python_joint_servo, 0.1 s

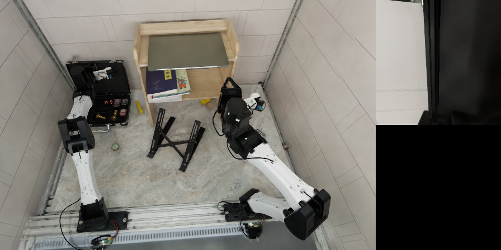R joints 30 60 59 3 37 91, 350 -219 413, 99 -13 3, -3 -2 100, 52. L joints 10 146 128 15 10 91, 725 395 230, 100 -1 -7, -7 1 -100, 20. Camera -182 -38 956, 56 -4 -83, -7 -100 0
right.servo_j([0.519, 1.044, 1.031, 0.049, 0.643, 1.581])
right.gripper.move(0.052)
left.servo_j([0.171, 2.554, 2.237, 0.257, 0.168, 1.592])
left.gripper.move(0.020)

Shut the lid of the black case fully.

left.servo_j([0.187, 2.397, 1.935, 0.442, 0.198, 1.585])
left.gripper.move(0.013)
